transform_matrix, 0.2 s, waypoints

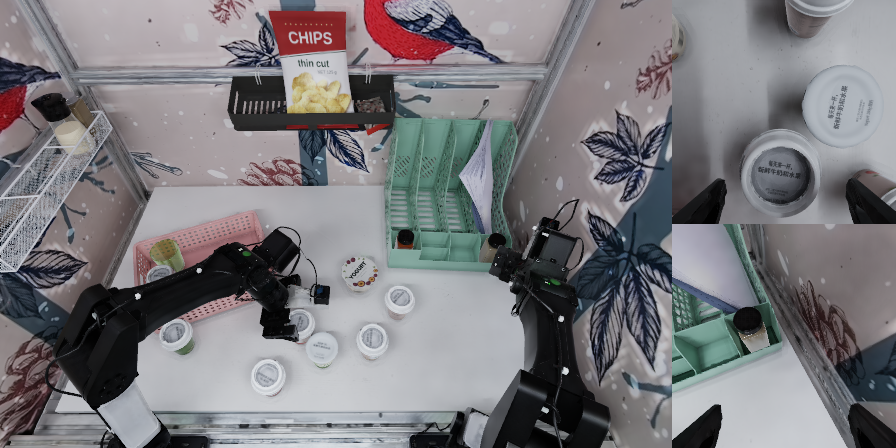R 331 -471 187, 66 -34 -67, -45 -89 0, 84. L 251 34 100, -3 -37 -93, -100 5 1, 84. Camera -124 -59 875, 64 0 -76, 0 -100 -1
right matrix: 0.598 -0.452 0.662 0.331 -0.303 -0.892 -0.336 -0.471 0.742 0.001 -0.670 0.187; gripper: 0.084
left matrix: -0.044 -0.999 -0.033 0.251 -0.926 0.053 -0.375 0.034 0.376 0.014 -0.927 0.100; gripper: 0.084

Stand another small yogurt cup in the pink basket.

right matrix: 0.595 -0.467 0.654 0.331 -0.311 -0.884 -0.348 -0.470 0.741 0.004 -0.671 0.186; gripper: 0.085
left matrix: -0.034 -0.999 -0.015 0.255 -0.926 0.037 -0.376 0.030 0.376 0.001 -0.926 0.068; gripper: 0.085
